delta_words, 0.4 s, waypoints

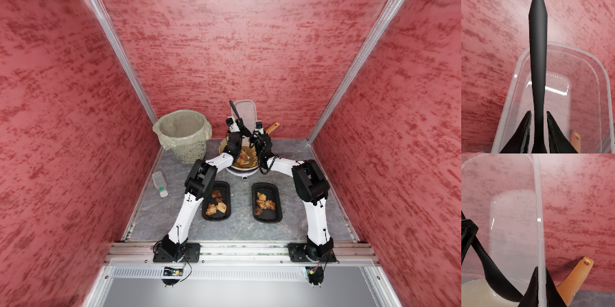R 161 553 654, -2 -9 100, 99 -15 1, 2. L 56 516 676, 12 -28 95, 86 -45 -24, 18. Camera 798, 1 77 63, 100 -1 0

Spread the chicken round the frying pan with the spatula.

R left 2 up 1 tipaway 0 close 2 L left 3 down 10 near 17 tipnear 2 cw 8 tipright 2 close 18
